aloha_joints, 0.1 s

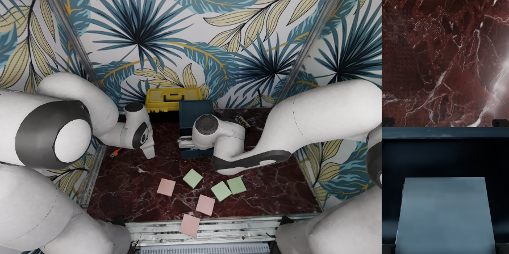R joints -27 5 19 -139 -37 153 122, 363 4 202, 34 -1 -94, 3 -100 2, 75. L joints 25 6 19 -152 -5 158 102, 409 271 125, 0 0 -100, -92 -38 0, 78. Camera -67 64 872, 63 -2 -78, -1 -100 1
[0.441, 0.108, 0.324, -2.660, -0.086, 2.760, 1.786, 0.99, -0.475, 0.088, 0.339, -2.430, -0.647, 2.667, 2.121, 0.96]

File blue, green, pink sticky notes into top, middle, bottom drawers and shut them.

[0.441, 0.108, 0.324, -2.660, -0.086, 2.760, 1.786, 1.00, -0.482, 0.123, 0.334, -2.401, -0.702, 2.693, 2.147, 0.89]
